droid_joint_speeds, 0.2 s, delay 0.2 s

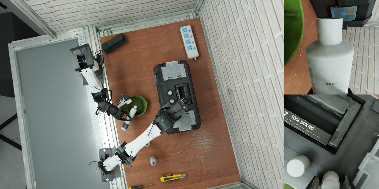R joints 33 129 139 -76 1 0, 432 -22 197, 33 21 -92, 54 -84 0, 36. L joints -79 86 30 33 -41 -106, 177 -40 126, 77 -56 -31, 26 -17 95, 34. Camera 260 -65 1332, 1 13 -99, 99 -12 -1

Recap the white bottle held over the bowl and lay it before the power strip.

[0.00, -0.03, -0.06, 0.03, 0.00, 0.00, 0.62, 0.00, 0.00, 0.00, 0.00, 0.00, 0.00, 1.00]
